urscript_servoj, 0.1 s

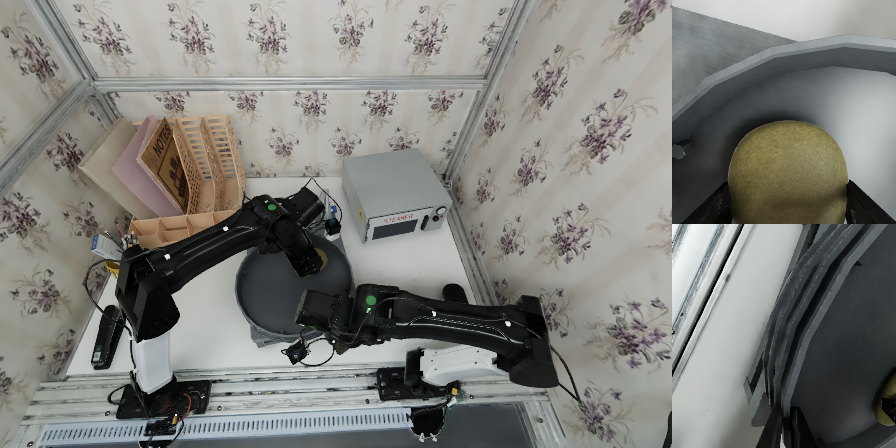R joints 73 66 58 -64 15 -50, 104 -87 160, 35 22 -91, 77 48 41, 5. L joints -50 113 104 -64 5 14, 277 -45 157, 15 -27 -95, -90 -43 -2, 68. Camera -151 -71 844, 62 -6 -78, -7 -100 2
servoj([1.2774, 1.1553, 1.0065, -1.1091, 0.2704, -0.8707]) # right
rq_move(241) # right
servoj([-0.8736, 1.9673, 1.8179, -1.1137, 0.0786, 0.2497]) # left
rq_move(57) # left

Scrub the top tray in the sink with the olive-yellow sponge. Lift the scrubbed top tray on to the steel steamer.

rq_move(255) # right
servoj([-0.8438, 2.0308, 1.8780, -1.1482, 0.0966, 0.3022]) # left
rq_move(175) # left
